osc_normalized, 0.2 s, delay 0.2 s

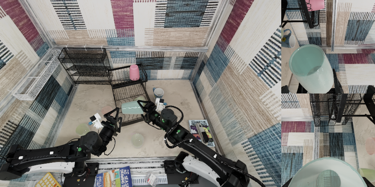R 255 -65 304, 70 71 -8, -4 -7 -100, 77. L 190 47 330, 90 -43 -1, 1 0 100, 93. Camera -116 -62 882, 63 -1 -78, -3 -100 -1

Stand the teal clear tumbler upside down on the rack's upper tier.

[-0.002, 0.004, 0.010, 0.010, -0.004, 0.006, 0.23, 0.000, 0.000, 0.000, 0.000, 0.000, 0.000, -1.00]
